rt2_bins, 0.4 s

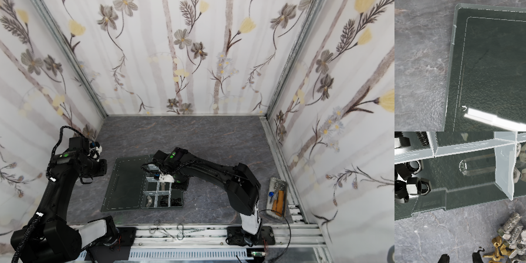R 192 -8 123, 9 -6 -99, 99 -12 10, 17. L 238 365 162, 32 5 -95, 16 -99 0, 20. Camera -130 -74 887, 64 0 -77, -1 -100 0

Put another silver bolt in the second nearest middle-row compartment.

0 162 101 121 146 131 94 210 128 128 128 128 128 128 201
